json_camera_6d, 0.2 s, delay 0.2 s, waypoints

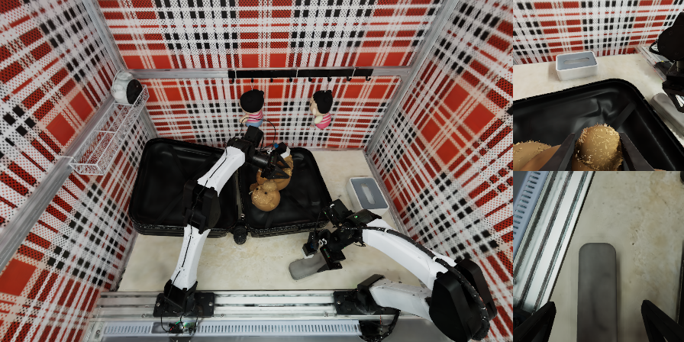R 203 302 759, -50 68 54, -32 -72 61, 85. L 115 4 835, 90 40 17, -20 74 -64, 38. Camera 878, -1 -64 -77
{"right": {"position": [0.203, 0.302, 0.759], "rotation": [-0.809, -0.134, -0.573, -0.316, -0.723, 0.615], "gripper": 0.085}, "left": {"position": [0.115, 0.004, 0.835], "rotation": [0.383, -0.541, -0.749, -0.202, 0.742, -0.639], "gripper": 0.038}}

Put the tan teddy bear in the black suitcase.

{"right": {"position": [0.203, 0.302, 0.759], "rotation": [-0.811, -0.129, -0.570, -0.317, -0.722, 0.615], "gripper": 0.086}, "left": {"position": [0.117, 0.039, 0.877], "rotation": [0.541, -0.434, -0.720, -0.224, 0.751, -0.621], "gripper": 0.000}}
